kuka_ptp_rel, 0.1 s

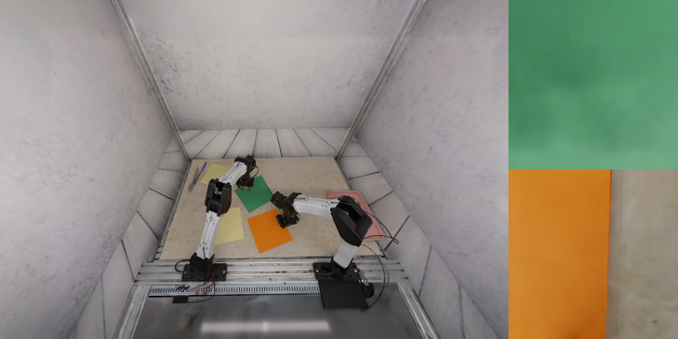R joints 44 102 63 -51 0 24, 218 -97 18, -2 -1 -100, 34 -94 0, 32. L joints -23 139 124 -72 -1 -14, 446 125 40, 4 0 -100, -15 -99 -1, 32. Camera -139 71 880, 67 0 -75, -1 -100 -1

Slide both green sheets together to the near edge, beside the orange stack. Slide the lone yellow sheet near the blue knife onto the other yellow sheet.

R: PTP_REL {A1 0.00, A2 0.00, A3 0.00, A4 0.05, A5 0.00, A6 0.00}
R: GRIP(31.8)
L: PTP_REL {A1 0.20, A2 0.27, A3 1.01, A4 -0.78, A5 0.00, A6 0.19}
L: GRIP(32.4)
